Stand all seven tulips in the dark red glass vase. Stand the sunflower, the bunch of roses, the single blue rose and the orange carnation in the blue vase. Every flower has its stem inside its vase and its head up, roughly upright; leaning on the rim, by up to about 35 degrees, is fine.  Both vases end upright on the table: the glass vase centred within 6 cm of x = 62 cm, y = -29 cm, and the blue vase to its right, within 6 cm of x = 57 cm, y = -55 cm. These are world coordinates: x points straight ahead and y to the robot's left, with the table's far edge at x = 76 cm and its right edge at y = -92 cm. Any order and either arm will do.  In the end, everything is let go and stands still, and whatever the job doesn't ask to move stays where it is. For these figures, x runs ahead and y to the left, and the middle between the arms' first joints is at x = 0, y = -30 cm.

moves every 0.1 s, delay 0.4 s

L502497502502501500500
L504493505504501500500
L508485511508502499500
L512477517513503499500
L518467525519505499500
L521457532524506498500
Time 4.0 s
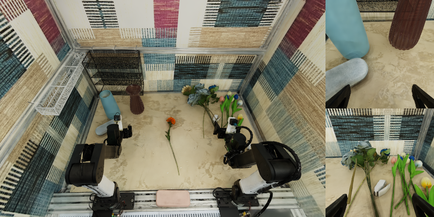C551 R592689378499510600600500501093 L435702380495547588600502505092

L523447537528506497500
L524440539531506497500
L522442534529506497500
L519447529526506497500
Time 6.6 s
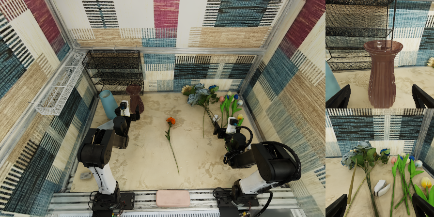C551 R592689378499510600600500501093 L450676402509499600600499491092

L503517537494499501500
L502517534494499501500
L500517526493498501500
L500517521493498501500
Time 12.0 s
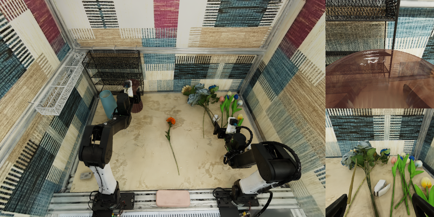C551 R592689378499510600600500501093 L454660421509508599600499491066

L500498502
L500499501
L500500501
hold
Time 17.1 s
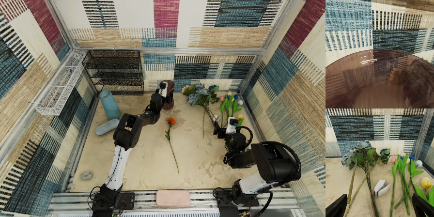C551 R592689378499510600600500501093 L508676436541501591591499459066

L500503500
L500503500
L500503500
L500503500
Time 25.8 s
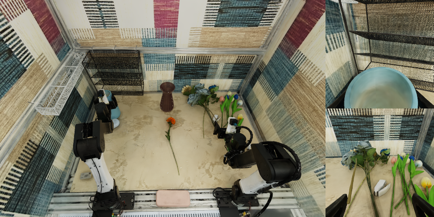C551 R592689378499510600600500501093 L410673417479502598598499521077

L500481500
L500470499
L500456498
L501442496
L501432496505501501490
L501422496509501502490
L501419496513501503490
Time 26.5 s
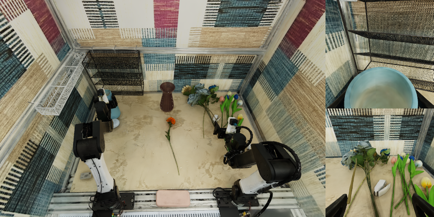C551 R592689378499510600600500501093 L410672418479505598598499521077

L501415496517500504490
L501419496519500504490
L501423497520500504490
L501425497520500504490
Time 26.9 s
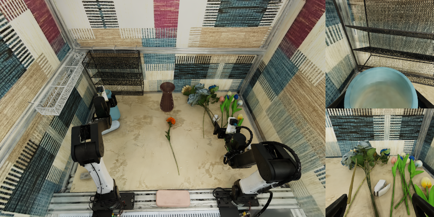C551 R592689378499510600600500501093 L410672418480518596598499521077

L501424497520500505490
L501422497521501505490
L501422497522501505490
L501425497521501505490
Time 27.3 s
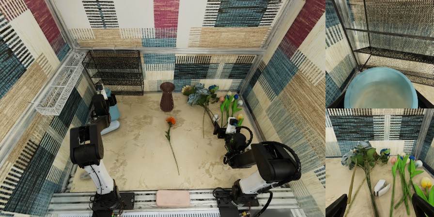C551 R592689378499510600600500501093 L410670418480521596598499521077

L500437497519500504490
L500455498515500503490
L500475500510500502490
L500493501505500501490
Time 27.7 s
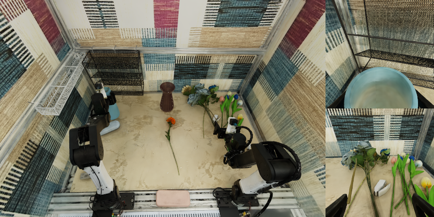C551 R592689378499510600600500501093 L410665417480518596598499521077

L499501501
L499503501
L499505501
L499507501
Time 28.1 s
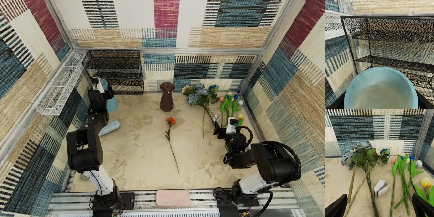C551 R592689378499510600600500501093 L410650417479504598598499521077

L499508501
L500509501
L500509501
L499509501
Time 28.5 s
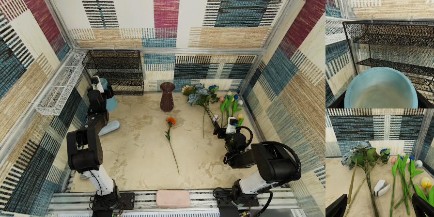C551 R592689378499510600600500501093 L410649417479501598598499521077

L499509501
L499508501
L500506500
L500504500
L500503499
R500499497 L504502497499502500490
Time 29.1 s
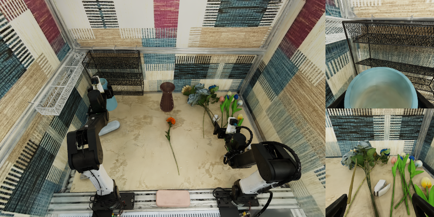C551 R592689378499510600600500501093 L410649417479501598598499521077

R500499494 L508502495499503500490
R500495487 L517500489499507500490
R500492482 L525494483500511500490
R500482480 L537486475502516501490
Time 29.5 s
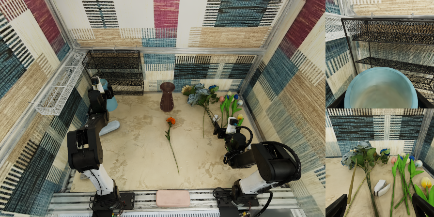C551 R592689378499510600600500501093 L410650417479502598598499521077

R500478480 L547475469504520501490
R500473487495500500500 L555470466506523501490
R501475493490500500500 L560471465505525501490
R504477513482501500488 L564478466504527501490
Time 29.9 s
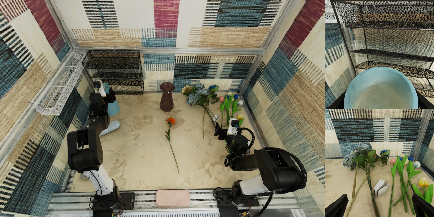C551 R592685375499507600600500501093 L413657415485508599599498515077

R507477527477502501488 L565484467503527501490
R512487544469504502478 L564490470502528501490
R515497553463505503484 L564493472501528501490
R517514559458505505479 L566495476501529501490
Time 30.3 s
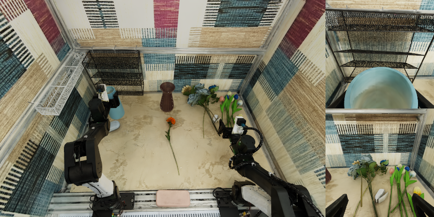C551 R592669371499502600600500501091 L426653405504506600600498496077

R518524558457506505487 L567495478501530500490
R520541552457507506486 L568497480502531500490
R520553546458507506492 L568497481502532500490
R520567537460507505495 L565500482502531500490
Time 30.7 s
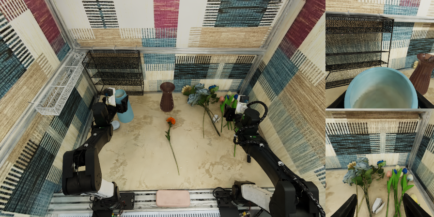C551 R596656388503523597600500496064 L444652398530505595595497470077

R519575532462507505500 L563505485501530500490
R516576524465507504500 L555507488501526500490
R514572520469506504500 L547505491502523500490
R510560511475505503500 L534503493503517500490
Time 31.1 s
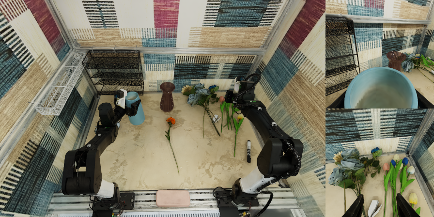C551 R601662411507556582600501490048 L463652393557503582582498443077

R509549505479504503500 L525504496504512500490
R507535498484504502500 L516508497503508500490
R506525496488503502500 L511513499502505500490
R504517493492503501500 L508518499501503500490
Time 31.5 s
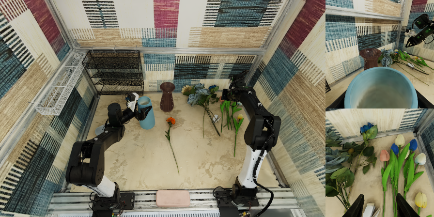C551 R605684425508579561599501485047 L479658389576504565565496424077

R504511494494502501500 L506522498
R504508495496502501500 L506523497
R504508496496502501500 L506521497
R504508497497502501500 L506517497
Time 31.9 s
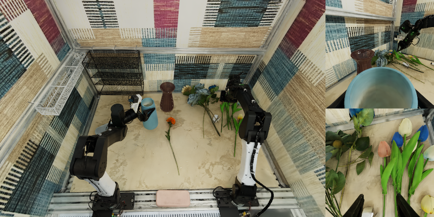C551 R606694427508586550599501484047 L483660389580501560560499420077

R504508497497502501500 L506515497
R503507498497502500500 L506515497
R502505498 L506516497
R500502499 L506516497497502500490
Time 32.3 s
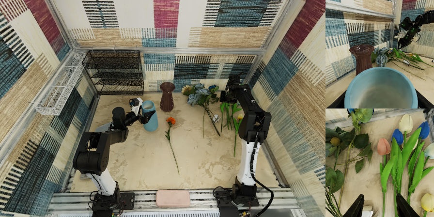C551 R607694426508587548599501483047 L483666389580501560560499420077

L506515497497502500490
L506513498497502500490
L506511497497502500490
L506509497497501500490
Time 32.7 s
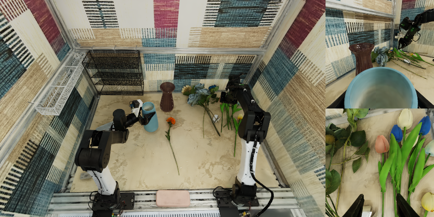C551 R607696426508588546598501482047 L483669389580500560560500420077

L505508497497501501490
L505509498496501501490
L505509498496501501490
L505509498496501500490
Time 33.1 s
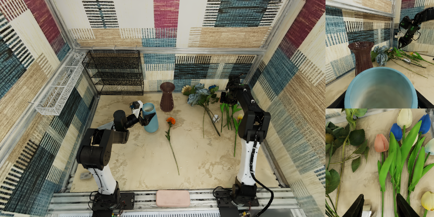C551 R608697426508589545598500481047 L483671389580499559559500420077

L505509498496501500490
L503508499496501500490
L501507500496500500490
L499505501497500500490
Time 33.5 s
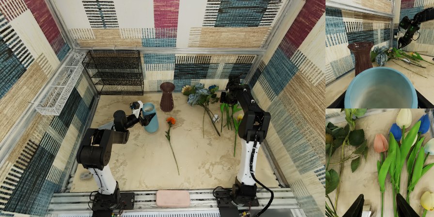C551 R608697425509589545598500481047 L483671389581499559559501419077

L499504501
L499502501
hold
hold
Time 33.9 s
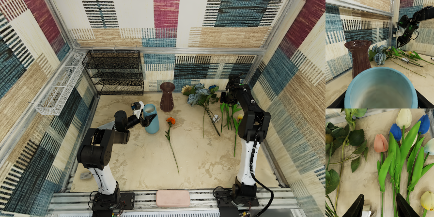C551 R608696426509589545598500481047 L484672388581500558558499419077

R501501504501499500500
R503503508502499500500
R505508517504499500490
R507514524505499500490
R510521532506499499485
R513524536507499499490
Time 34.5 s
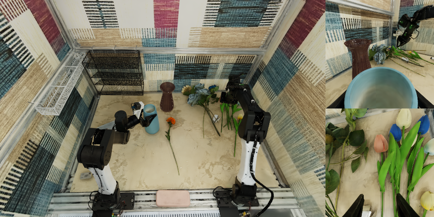C551 R608696426509588546598500481047 L484673388581501558558499419077

R513526532506498499490
R511528526504498499494
R507529516501498500500
R504529510499498500500
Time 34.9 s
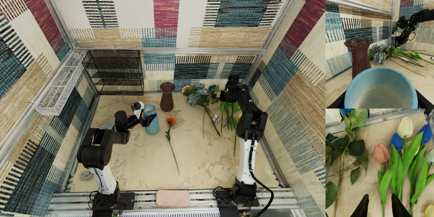C551 R609700433509586550598501481031 L484673388581501558558499419077

R502526504
R502523502498498500500
R502517501
R502518500
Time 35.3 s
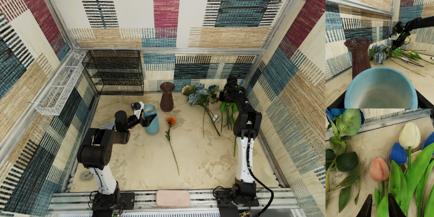C551 R612709440510585551598500480024 L484673388581501558558499419077

R502516500498498501500
R502515499
R502514499
R502511498
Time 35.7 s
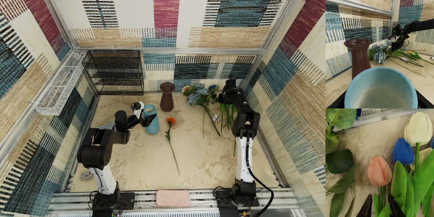C551 R612713440510586550598500480024 L485673388582501558558498418077

R501508499
R502507499
R501507499
R501506499
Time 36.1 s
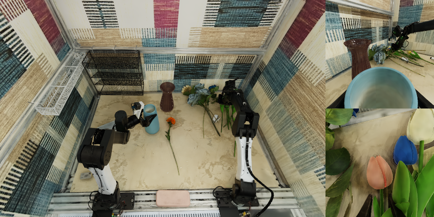C551 R612715440510586550598500480024 L485673388582501558558498418077

R501505499
R500504500
R500502500
hold
R500500500500500500477
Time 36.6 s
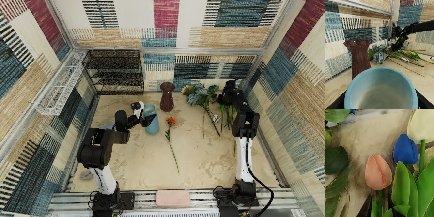C551 R612716440509587549598500481024 L485673388582501558558498418077

R500498500501500499477
R500499500500500499492
hold
hold
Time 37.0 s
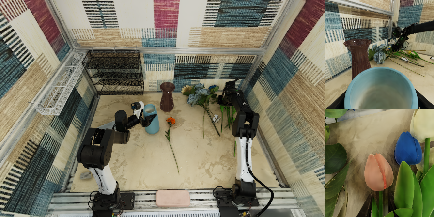C551 R612718440508587549598501482016 L485673388582501558558498418077

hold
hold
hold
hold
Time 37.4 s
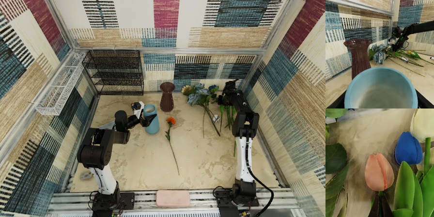C551 R612718440508587549598501482004 L485673388582501558558498418077

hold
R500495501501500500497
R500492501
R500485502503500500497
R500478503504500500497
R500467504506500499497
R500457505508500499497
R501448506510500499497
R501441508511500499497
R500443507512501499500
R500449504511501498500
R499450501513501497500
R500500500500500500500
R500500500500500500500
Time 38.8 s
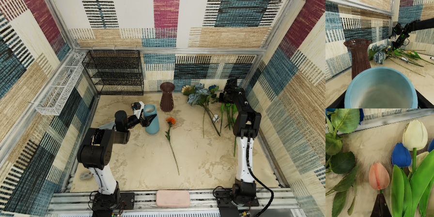C551 R612710441509584553598501483000 L485673388582501558558498418077

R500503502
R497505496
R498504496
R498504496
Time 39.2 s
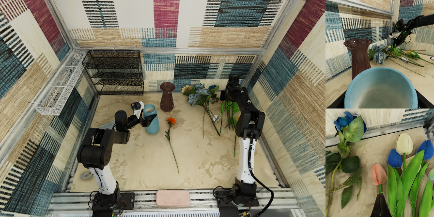C551 R613703441510581557598500482000 L485673388582501558558498418077

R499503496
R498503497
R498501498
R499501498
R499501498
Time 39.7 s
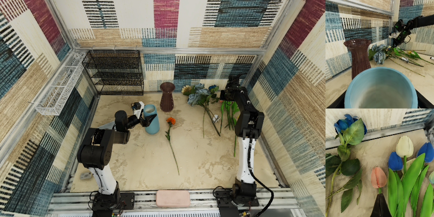C551 R613704441510581557598500482000 L485673388582501558558498418077

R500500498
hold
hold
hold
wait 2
